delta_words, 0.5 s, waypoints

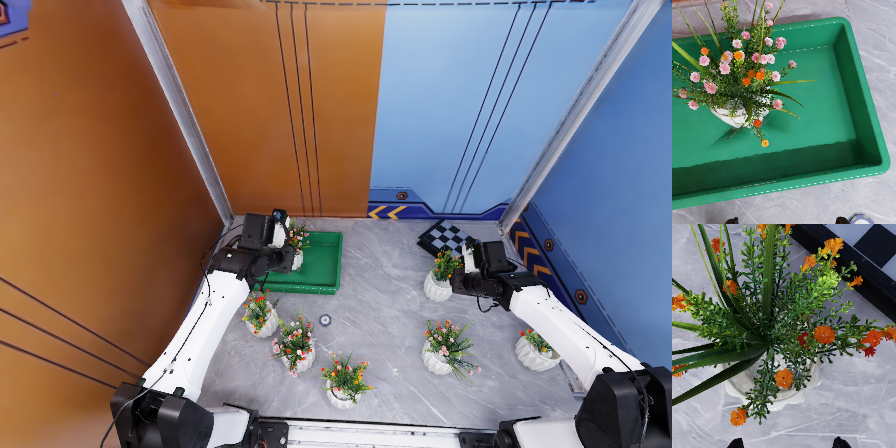R 349 702 424, -1 84 55, 99 8 -11, 41. L -149 594 446, 15 75 64, 98 -1 -21, 43. Camera 852, -1 73 68, 100 1 0

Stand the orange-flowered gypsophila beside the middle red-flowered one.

R left 29 down 2 away 31 tipaway 4 ccw 2 tipleft 1 open 5 L right 0 open 1
